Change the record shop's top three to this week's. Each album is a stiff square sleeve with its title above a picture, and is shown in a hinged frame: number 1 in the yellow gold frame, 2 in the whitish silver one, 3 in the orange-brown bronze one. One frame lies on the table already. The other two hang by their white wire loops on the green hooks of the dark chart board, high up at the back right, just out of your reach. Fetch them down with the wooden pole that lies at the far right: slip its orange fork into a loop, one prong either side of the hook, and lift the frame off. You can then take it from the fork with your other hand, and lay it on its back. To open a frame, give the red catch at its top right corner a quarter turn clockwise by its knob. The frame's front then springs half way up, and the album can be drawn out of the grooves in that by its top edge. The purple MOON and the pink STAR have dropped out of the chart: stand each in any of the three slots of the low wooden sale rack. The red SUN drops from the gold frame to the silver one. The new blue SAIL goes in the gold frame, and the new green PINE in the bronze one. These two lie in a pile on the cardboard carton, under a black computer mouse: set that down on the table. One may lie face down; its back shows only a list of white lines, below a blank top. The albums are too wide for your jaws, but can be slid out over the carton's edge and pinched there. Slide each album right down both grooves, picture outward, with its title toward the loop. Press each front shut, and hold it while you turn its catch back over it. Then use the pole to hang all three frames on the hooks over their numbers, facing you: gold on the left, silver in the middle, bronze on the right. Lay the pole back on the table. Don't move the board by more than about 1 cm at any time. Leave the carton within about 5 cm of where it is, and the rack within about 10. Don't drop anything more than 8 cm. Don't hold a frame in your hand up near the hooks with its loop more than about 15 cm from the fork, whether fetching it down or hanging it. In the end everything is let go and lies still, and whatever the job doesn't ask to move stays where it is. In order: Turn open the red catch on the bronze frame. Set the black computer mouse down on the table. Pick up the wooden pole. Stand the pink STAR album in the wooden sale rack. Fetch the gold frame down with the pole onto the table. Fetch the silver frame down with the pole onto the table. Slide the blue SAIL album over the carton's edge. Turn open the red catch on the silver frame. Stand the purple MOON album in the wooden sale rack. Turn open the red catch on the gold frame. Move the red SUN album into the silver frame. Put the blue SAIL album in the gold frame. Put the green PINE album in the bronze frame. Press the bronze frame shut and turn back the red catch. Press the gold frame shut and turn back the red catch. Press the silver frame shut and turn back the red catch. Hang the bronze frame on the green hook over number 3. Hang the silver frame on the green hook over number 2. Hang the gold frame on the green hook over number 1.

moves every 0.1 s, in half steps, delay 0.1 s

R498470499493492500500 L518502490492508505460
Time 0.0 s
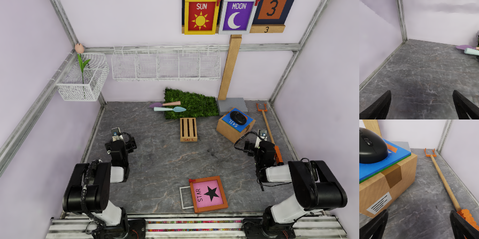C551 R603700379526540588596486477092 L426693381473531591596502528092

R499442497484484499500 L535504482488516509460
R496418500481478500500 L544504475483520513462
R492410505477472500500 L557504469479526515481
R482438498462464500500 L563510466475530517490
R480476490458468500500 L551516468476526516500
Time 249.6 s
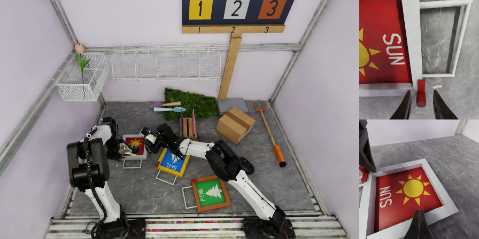C551 R452711384417548529532498595000 L424712361499600500495500400022

R504514500 L501498498500502500488
R504514500 L499498497500500500488
R504514500 L499498497500500500488
R504514500 L499498497500474500490
R504514500 L499498497501446498490
R504514500 L499498497499418497490
R504514500 L501498498499400497490
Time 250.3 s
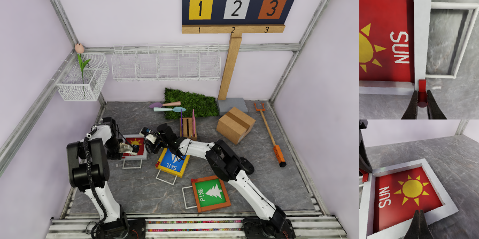C551 R452711384417548529532498595000 L424712361500600500508500400012

R504514500 L501498498499390497490
R504514500 L500498500499386497490
R504514500 L500498500501384498490
R504514500 L500498500501382498490
R504514500 L500498500501382498490
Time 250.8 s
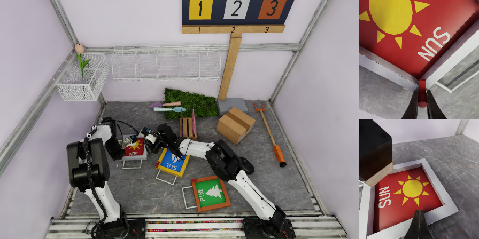C551 R452711384417548529532498595000 L424712362501600500566500425012

R504514500 L498498499501382498490
R504514500 L498498499501382498490
R504514500 L498498499501382498490
R504514500 L498498499501412498490
R504514500 L498498499501444498490
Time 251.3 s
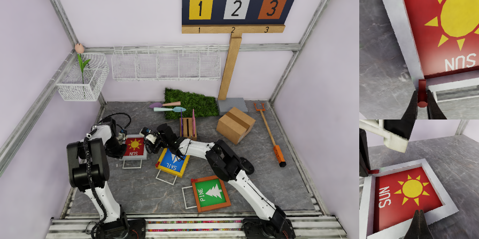C551 R452711384417548529532498595000 L424712362501600501599499483012

R504514500 L498498499500470500490
R504514500 L498498499500484500490
R504514500 L498498499500490500490
R504514500
R504514500
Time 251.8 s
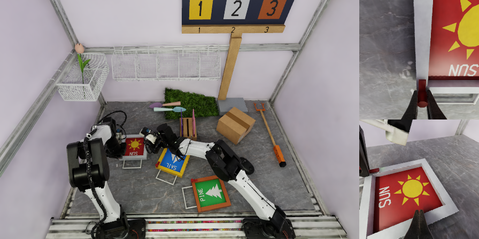C551 R452711384417548529532498595000 L424712362501600501600499501012

R504514500
R504514500
R504514500
R504514500
R504514500
R504514500
R510484499500502496540 L500498500500500500530
R514454497499502494540 L500498500500500500530
R514448497499502497535 L500498500500502500523
R513420498503502502511 L502498504
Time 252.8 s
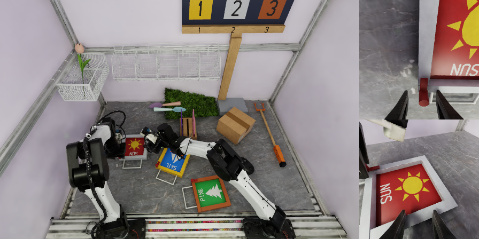C551 R454711383419552528532500595042 L423712362502600500600498503040

R515392502510502506505 L503496507
R511380509514502511500 L503496507
R518354516519504514500 L504460505
R500346531527504524500 L504460505
R480324547536504534500 L502462508
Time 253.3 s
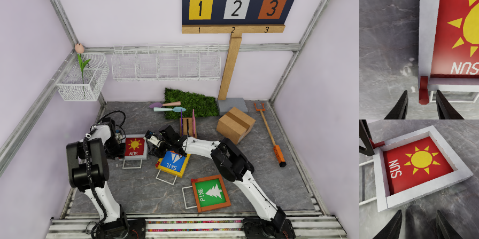C551 R463716375428567518533509594049 L423711361502600499600498503041

R466324559540504539500 L500476507
R464334562541504540500 L501488506
R464336562541504540500 L500490507
R461334563543504541500 L502490508
R459340559541504540500 L499490509
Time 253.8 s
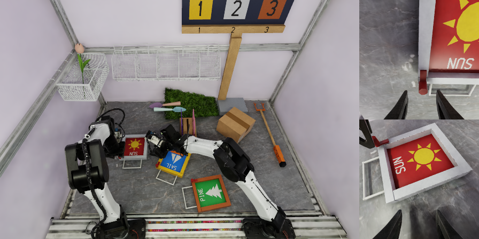C551 R464713374429568518532509594049 L423709361502600499600498503041

R461356556538504538500 L500492507
R485362543532506532500 L502458504
R521392523524510522500 L513438498
R551416506515514514500 L525426494503500502500
R554444500510514511500 L531440484
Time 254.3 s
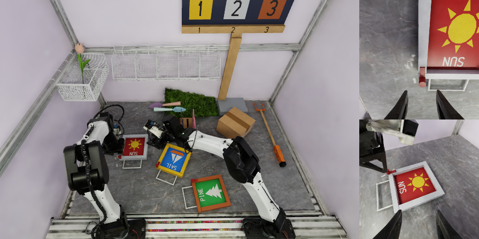C551 R464691378422556527534501594049 L424702363501600503600499501041

R558466501508516510500 L541462471496496500500
R564482500505520508500 L546474467496492500500
R573488496503522507500 L553478467497492498500
R546482505506518509500 L537488474498492499500
R544474509508518510500 L542498467496490500500
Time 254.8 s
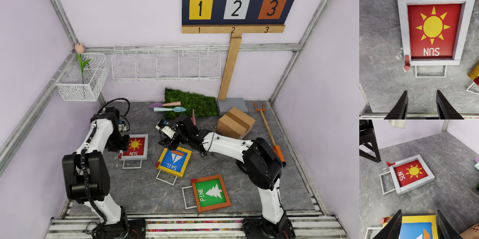C551 R478686374425558533541501591049 L432692361501600506600499499041

R552476507507520511500 L552506462496490500500
R571486499505524508500 L567506457496490500500
R551486506506520509500 L549506467497490501500
R549482509508520510500 L546504472497488501500
R556486509505520510500 L549508469497486501500
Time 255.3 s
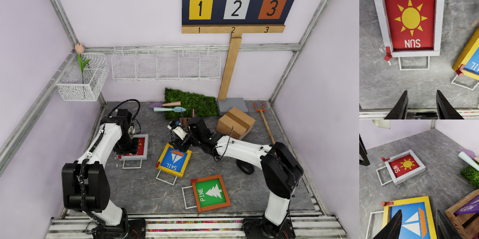C551 R493683371430558541551500586049 L445689355503600508600497498041

R576492502505524508500 L563508463499488502500
R551488508506520509500 L545508469499490502500
R550486507506518509500 L541508471499486502500
R556492509505520508500 L543510472498486503500
R576500502503522507500 L559510466498488503500
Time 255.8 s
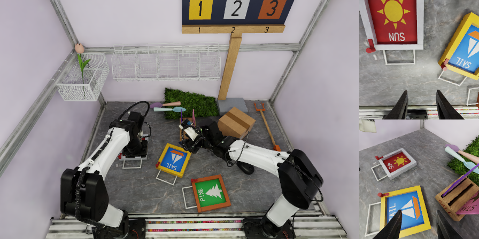C551 R506680370434558548559500581049 L456687351504599509600496500041

R554496508503518507500 L542510474498488503500
R553498505503518507500 L537510474500486504500
R559504504502520504500 L541512471500484504500
R580512500499522502500 L557512465500486504500
R558506505501518503500 L539512475500488504500
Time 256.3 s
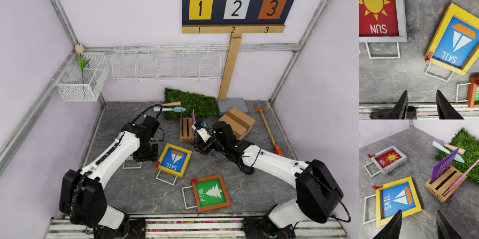C551 R520679368440558555567501574049 L469686345504599511600496500041

R558506505501518503500 L537512478501486506500
R563514501501518503500 L541512479501484506500
R579522497497522501500 L557512472501486506500
R559516504499518502500 L542512481501488506500
R556514504501516503500 L541512488501486506500
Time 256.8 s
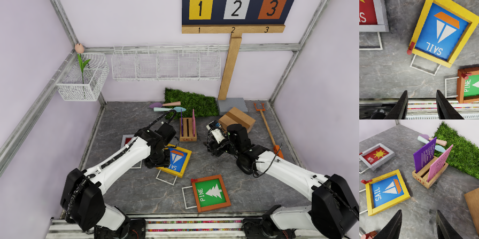C551 R536679367447559561576501565049 L481686339505599512600495500041

R563518504499518502500 L548512487503484507500
R582522501497522501500 L563512482504486505500
R556514504499514502500 L545514488503488507500
R552518504499512502500 L543516491503486507500
R557524503499512502500 L549516490506486506500
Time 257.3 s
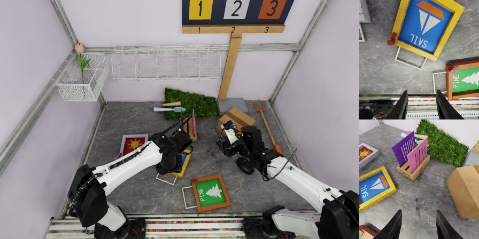C551 R550679367456559567584500555049 L492686334504599513600495502041

R575528500497516501500 L564516483506488506500
R551520501500510500500 L547516489504488505500
R548518502502508501500 L546516493504486505500
R554522503500508500500 L550518491506486506500
R573528503499512502500 L566518484507488507500
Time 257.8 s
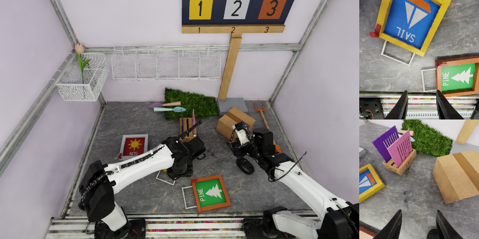C551 R563680367463561571589500546049 L502686330504599514600495503041

R551522506500508500500 L548520487505490508500
R546524505500506500500 L544522490505488508500
R552524504500508500500 L547522489505486508500
R572528505500512500500 L562524484507488507500
R551524506502508501500 L544524485505490508500
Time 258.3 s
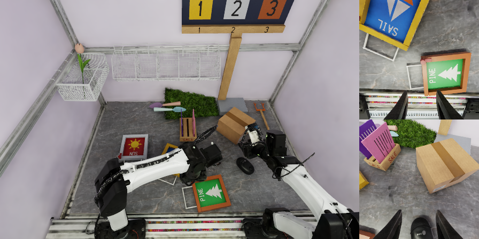C551 R579684367473563573594500534049 L516687325504598517600495505041

R547524508502506501500 L541526488506490509500
R553526509502506501500 L545526488506488509500
R573530512502510501500 L559528485506490509500
R549530512500506500500 L542528486506492509500
R545534514500504500500 L539530486505490510500
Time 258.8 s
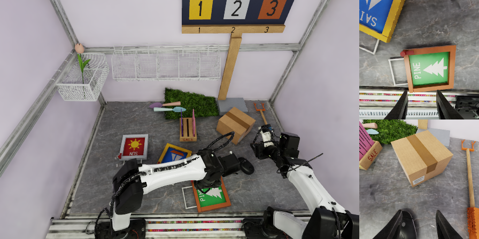C551 R595686366482564575597500523049 L529688320505598519600494506041

R553532517503506499500 L543530487507488511500
R573536519503512499500 L560532483508490510500
R554526519506508499500 L539534486505492510500
R550524522506506499500 L532536487505492510500
R558524524507506497500 L534536491507490511500
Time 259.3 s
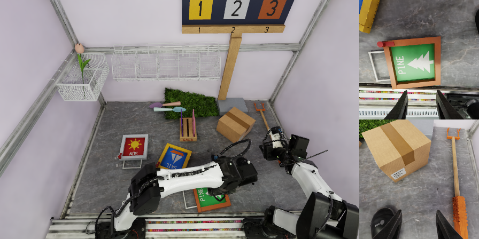C551 R607691366489567574599500514049 L541690315505598520600494507041

R579532525506512499500 L552538485508492510500
R557520526508506498500 L535540486507492511500
R558512531512506496500 L521548492506492513500
R558506536513504494500 L514550500506492513500
R567512537510506495500 L520550503507492511500
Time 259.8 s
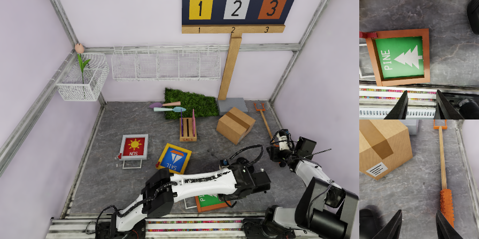C551 R619697366496569572600501505049 L550692312505597522599493509041

R557512533510506495500 L516552501506494513500
R545510530510502495500 L508552503506494513500
R537510528512500496500 L500550507505496510500
R535508527511498497500 L496548510505496510500
R529508525511498497500 L496548510505496510500
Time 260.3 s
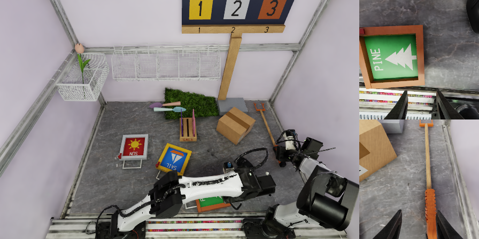C551 R628701368500569572600500500049 L554696311503597523599494510041

R525506525509496496500 L496552510505496510500
R521508523509496496500 L498554511505496510500
R521508523509498496500 L498554511505496510500
R522510521508498498500 L497556512505496510500
R520508522508498498500 L495552511505496510500
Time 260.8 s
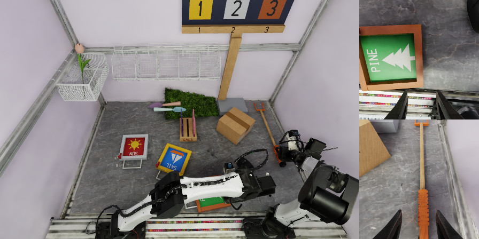C551 R632702369501569573600499499049 L555698312503597523599494510041

R515506521508496498500 L494548510505496510500
R508504521509496496500 L491544511505496510500
R506504520508496498500 L489544510505496510500
R506504520508496498500 L489544510504496512500
R505506519508496498500 L489544510504496512500
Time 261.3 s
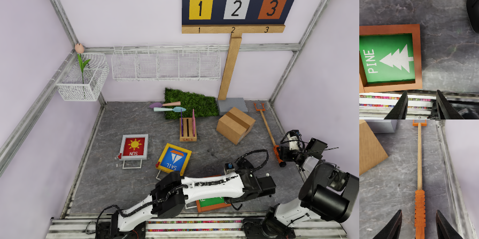C551 R633702369501568573600499499049 L556700312503597523599494510041

R504502517508498498500 L490536508504496509500
R504496512507498497500 L494522506501496506500
R502494508 L497506505
hold
hold
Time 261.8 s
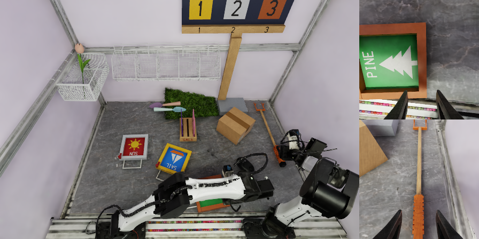C551 R634702371501566575600498500049 L554705313498597525599499511041

hold
R499504497
R499504497
hold
hold
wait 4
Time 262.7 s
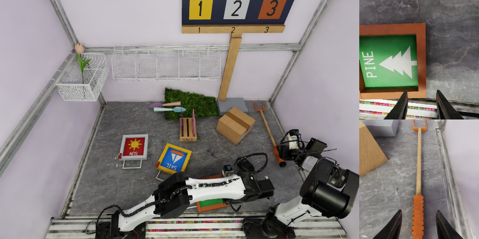C551 R634702371501566575600498500049 L555705313499597525599499512041

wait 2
R499524502 L500512504500498500500
R499546506 L499524509
R500542504 L499524509
R501540506 L495532511501496503500
R504528509505502496500 L495534511
